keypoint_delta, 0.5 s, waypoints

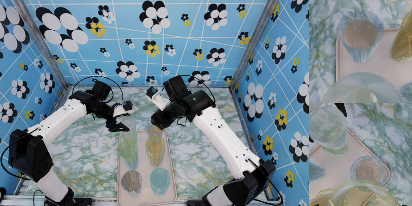R 14 592 419, -45 81 37, 64 0 77, 74. L -133 685 451, 69 72 2, 3 0 -100, 77. Camera 889, -1 77 64, 100 1 0

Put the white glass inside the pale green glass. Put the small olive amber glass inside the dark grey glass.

R474480430498496474463497486 L496498494503493499507497490
